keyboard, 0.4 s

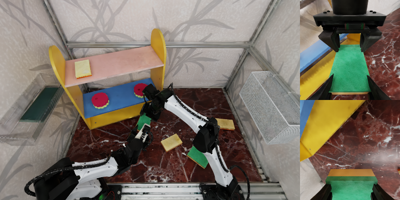R -23 729 478, -39 91 10, 87 40 -29, 57. L -48 726 395, 19 25 95, 87 40 -28, 57. Camera 879, 0 77 64, 100 0 0

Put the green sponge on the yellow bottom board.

R> d2 s1 q1 l1 z37 L> a1 r1 w1 x11
